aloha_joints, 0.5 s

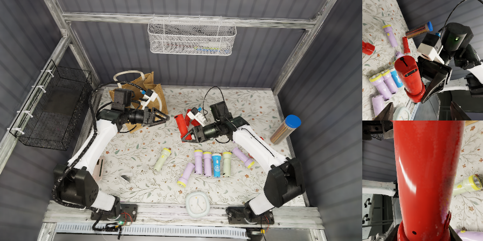R joints 26 92 74 -38 -59 12, 267 -12 229, -14 89 -42, 46 -32 -83, 46. L joints -12 88 77 -36 67 -24, 321 81 296, 7 -96 -28, -36 -28 89, 62. Camera -98 6 968, 53 1 -85, 2 -100 0
[-0.206, 1.537, 1.351, -0.624, 1.177, -0.411, 0.68, 0.448, 1.613, 1.288, -0.670, -1.033, 0.218, 0.50]

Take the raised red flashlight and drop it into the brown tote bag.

[-0.196, 1.564, 1.378, -0.679, 1.223, -0.367, 0.68, 0.455, 1.574, 1.275, -0.592, -1.070, 0.239, 0.00]
